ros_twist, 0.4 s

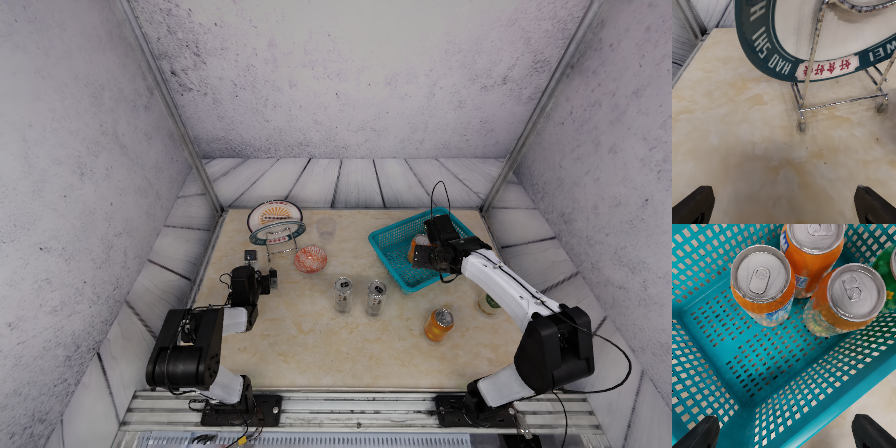R 371 -239 165, 49 -11 -86, -20 -98 0, 81. L 384 325 81, 87 9 -48, 8 -100 -6, 88. Camera -125 53 898, 66 1 -75, 0 -100 -1

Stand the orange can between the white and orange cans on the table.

right_twist: {linear: {x: 0.111, y: 0.008, z: 0.002}, angular: {x: -0.05, y: -0.12, z: -0.33}}
right_gripper: {position: 0.082}
left_twist: {linear: {x: 0.000, y: 0.000, z: 0.000}, angular: {x: 0.00, y: 0.00, z: 0.00}}
left_gripper: {position: 0.088}
